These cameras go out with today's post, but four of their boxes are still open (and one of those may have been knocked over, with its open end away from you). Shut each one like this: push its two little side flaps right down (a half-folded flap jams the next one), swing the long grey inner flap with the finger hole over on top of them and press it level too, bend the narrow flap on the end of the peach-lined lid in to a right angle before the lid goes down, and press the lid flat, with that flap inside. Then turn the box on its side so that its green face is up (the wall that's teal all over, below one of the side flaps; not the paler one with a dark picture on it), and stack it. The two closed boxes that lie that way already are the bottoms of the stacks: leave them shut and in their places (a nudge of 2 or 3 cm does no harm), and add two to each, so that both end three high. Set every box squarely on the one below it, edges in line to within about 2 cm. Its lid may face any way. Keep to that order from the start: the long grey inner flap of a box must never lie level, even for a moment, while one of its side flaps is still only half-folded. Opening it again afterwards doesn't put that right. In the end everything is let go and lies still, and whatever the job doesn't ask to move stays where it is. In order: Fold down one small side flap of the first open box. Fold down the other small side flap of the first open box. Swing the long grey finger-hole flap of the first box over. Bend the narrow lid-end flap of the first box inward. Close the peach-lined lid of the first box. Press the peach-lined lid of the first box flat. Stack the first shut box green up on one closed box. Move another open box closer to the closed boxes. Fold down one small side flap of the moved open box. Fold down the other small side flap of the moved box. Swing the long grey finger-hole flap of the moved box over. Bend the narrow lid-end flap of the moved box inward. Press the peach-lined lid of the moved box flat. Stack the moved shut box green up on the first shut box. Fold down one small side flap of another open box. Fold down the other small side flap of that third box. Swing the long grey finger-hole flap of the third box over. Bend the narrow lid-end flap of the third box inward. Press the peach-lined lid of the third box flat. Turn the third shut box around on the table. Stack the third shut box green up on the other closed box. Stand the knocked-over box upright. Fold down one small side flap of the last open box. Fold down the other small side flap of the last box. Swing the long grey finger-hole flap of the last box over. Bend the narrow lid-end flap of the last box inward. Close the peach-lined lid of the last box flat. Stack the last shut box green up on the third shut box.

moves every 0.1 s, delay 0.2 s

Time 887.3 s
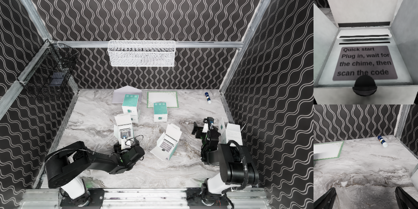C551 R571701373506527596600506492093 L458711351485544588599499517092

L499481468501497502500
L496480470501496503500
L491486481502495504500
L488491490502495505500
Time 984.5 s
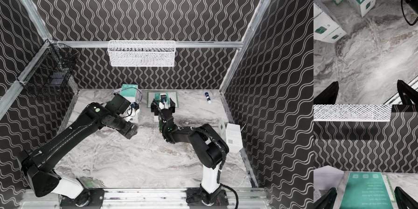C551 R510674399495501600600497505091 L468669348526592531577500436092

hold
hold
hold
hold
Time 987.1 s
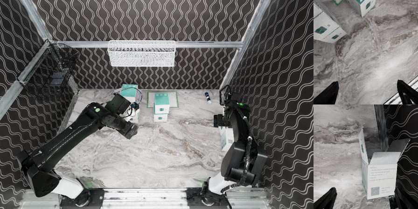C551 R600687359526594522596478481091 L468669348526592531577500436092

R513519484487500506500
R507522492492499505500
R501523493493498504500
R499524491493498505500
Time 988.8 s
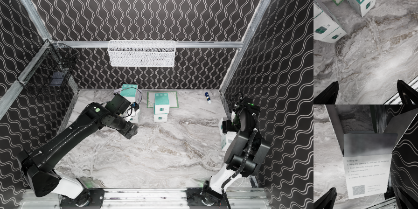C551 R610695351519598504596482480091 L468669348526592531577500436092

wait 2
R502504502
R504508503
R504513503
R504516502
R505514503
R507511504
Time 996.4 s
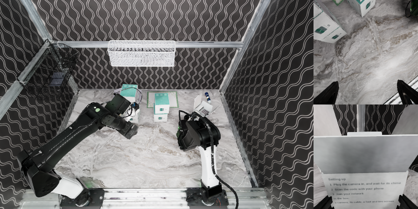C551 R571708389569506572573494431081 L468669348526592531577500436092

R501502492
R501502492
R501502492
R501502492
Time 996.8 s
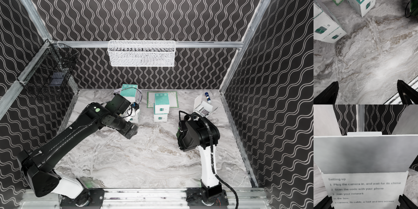C551 R571708389569505572572495431081 L468669348526592531577500436092

R501502492
R501502492
R500502494
R500501495
R501501497
R501501498
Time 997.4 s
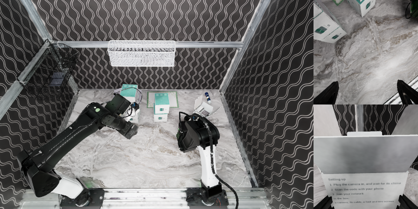C551 R571708388569505572572497431081 L468669348526592531577500436092

hold
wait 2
R500500499499500500509
hold
R499501498
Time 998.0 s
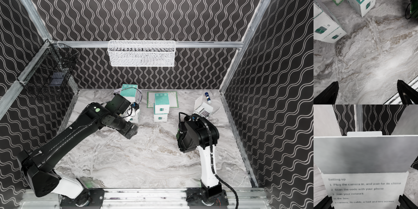C551 R571708387570505571572497430081 L468669348526592531577500436092

R498502498
R498503497
R498504497
R498505498
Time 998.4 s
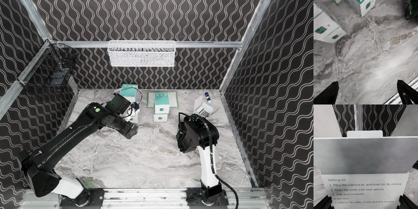C551 R570709387570505571572497430082 L468669348526592531577500436092

R498505498
R498504499
R499503499
R499502500
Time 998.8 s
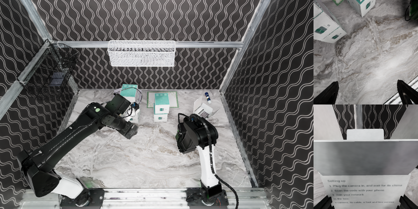C551 R570709386570505571571497430082 L468669348526592531577500436092

R499502500
R499502500
R499502500
R499502500
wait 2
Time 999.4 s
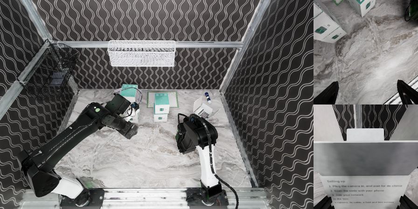C551 R570710386570505571571497430082 L468669348526592531577500436092

hold
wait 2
R500501501500500499514
R500500500500500500510
R500499501500500500506
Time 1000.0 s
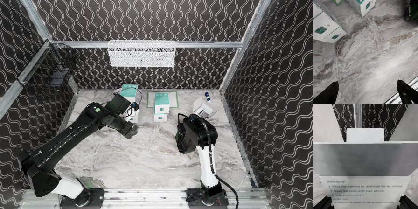C551 R570710385570505571571497430084 L468669348526592531577500436092

R500494502
R500492502503500501500
R500492502503500501500
R500492502503500501500
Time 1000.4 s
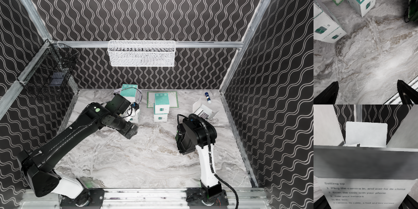C551 R570712385570507571571494430091 L468669348526592531577500436092

R500492502503500501500
R500493502503500501500
R500493502503500501500
R500494502
R500495502
R500497501
hold
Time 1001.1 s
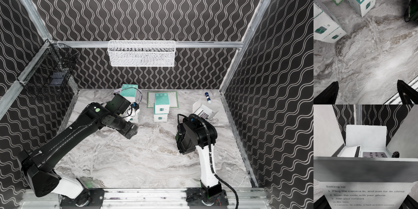C551 R570711385570506571571495430091 L468669348526592531577500436092

hold
hold
R499500500
R497500498
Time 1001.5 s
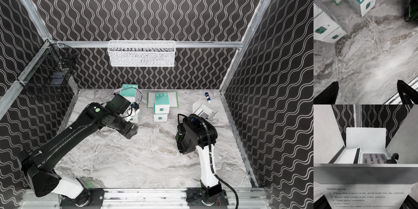C551 R570710385570505571571496430091 L468669348526592531577500436092

R494500495
R492500492
R488499488
R487500485
R483500479
R480501475
R486502480
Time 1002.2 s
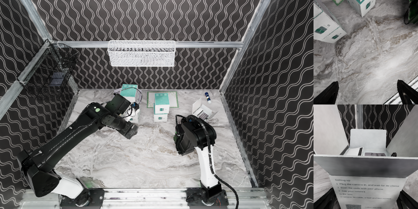C551 R566709383570505571572496430091 L468669348526592531577500436092

R494502486
R502504491
R504504493
R503505493
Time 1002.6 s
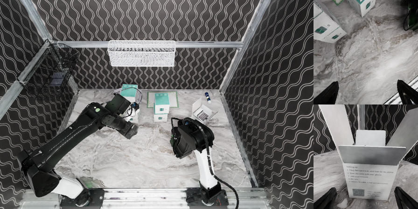C551 R561708379569504572573497431091 L468669348526592531577500436092

R503505494
R502505495
R501503497
R500503498
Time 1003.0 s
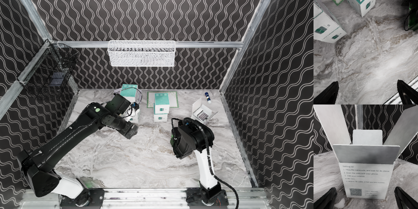C551 R561709378570504571571497430091 L468669348526592531577500436092

R499502499
hold
hold
hold
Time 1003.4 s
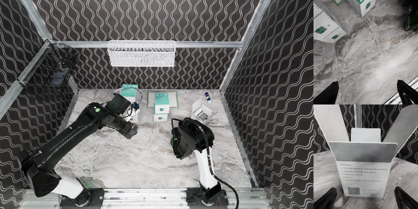C551 R562709377570505571571497430091 L468669348526592531577500436092

hold
hold
R494499501495498499495
R489499501490497499495
R481495501486495499490
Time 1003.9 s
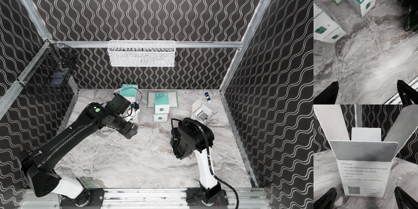C551 R561710377570505571571496430090 L468669348526592531577500436092

R477494500484493500490
R476495499481492500490
R477496497479491500490
R480497495478492501490
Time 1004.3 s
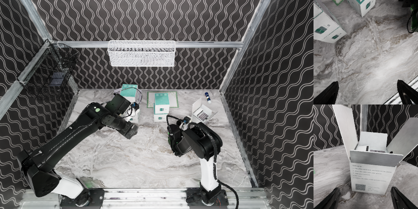C551 R556704377567512574575491434078 L468669348526592531577500436092

R483497493477492502490
R487496492476493505490
R491495491475494508490
R497494490474497512490
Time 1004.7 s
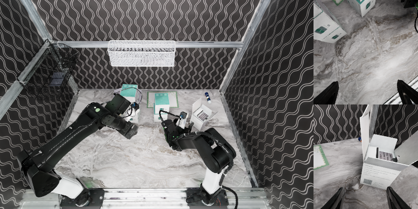C551 R549699377560525576580484442063 L468669348526592531577500436092

R501494489473499514490
R506496488471502517490
R511497486470504519490
R513500484469507521490
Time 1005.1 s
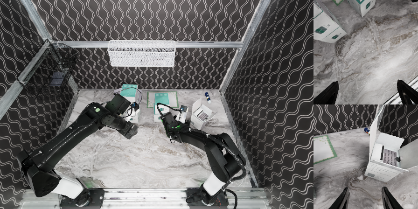C551 R545692376552547572585484449049 L468669348526592531577500436092

R513503481469509522490
R513502480469511523490
R513503479469513524490
R514504479469514524490
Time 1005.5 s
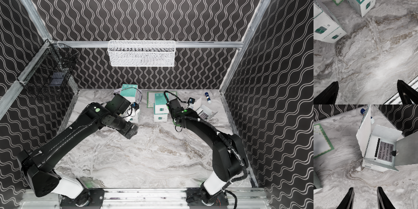C551 R549686375543571555584491446034 L468669348526592531577500436092

R514501478471515524490
R512498481475514522490
R510497483479513520490
R508497490484511515491
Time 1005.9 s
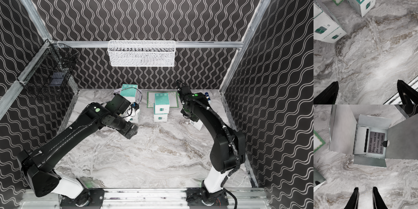C551 R555682374531589533576498435020 L468669348526592531577500436092

R508498496489509511492
R504502497492505507494
R502506496493503504495
R500508496494501503500
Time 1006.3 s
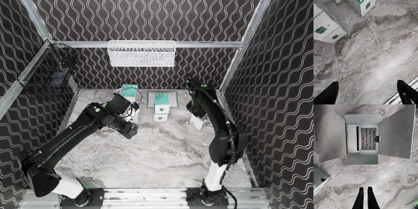C551 R559678373521595521568501427005 L468669348526592531577500436092

R500507498495501502500
R500506500495501502500
R501506500496501502500
R501506500496501501500
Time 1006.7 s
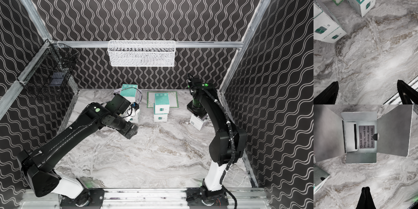C551 R559678372520596519567501426000 L468669348526592531577500436092

R501504499
hold
hold
hold
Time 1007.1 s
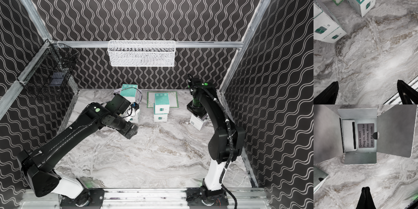C551 R559680373519597516567499425000 L468669348526592531577500436092

hold
hold
R502514504503499500500
R503529507504499501500
R505542509506498501500
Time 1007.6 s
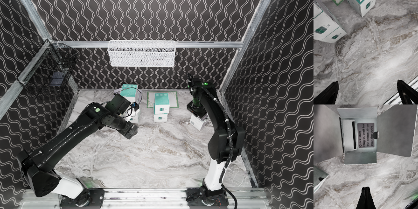C551 R559680373519597515567499425000 L468669348526592531577500436092

R503531511508497501500
R505519515508496501500
R508511516506496500500
R520501519503497500500
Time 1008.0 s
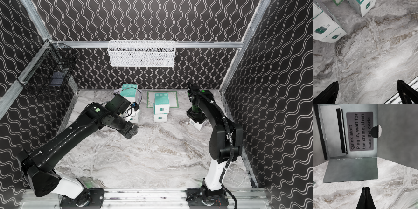C551 R560694372519597512566497425000 L468669348526592531577500436092

R529496520499497500500
R526494520498496500500
R521501521500496499500
R514511520502496499500
